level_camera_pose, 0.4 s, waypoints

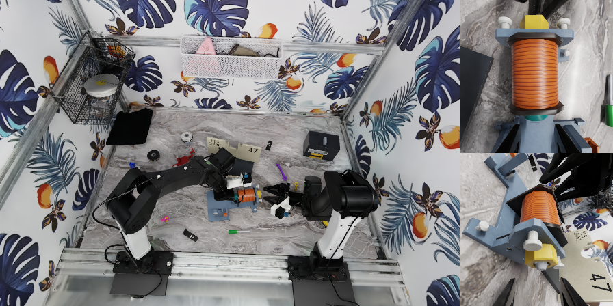R 168 892 409, -93 23 30, -5 -87 49, 43. L 23 861 391, 44 90 0, 12 -6 -99, 33. Camera 936, 2 83 56, 100 -2 0
R542723352407523530495413549043 L506715348544590500512494401033

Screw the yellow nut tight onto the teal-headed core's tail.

R541721352407521530495411546044 L506715348544590500512494401032
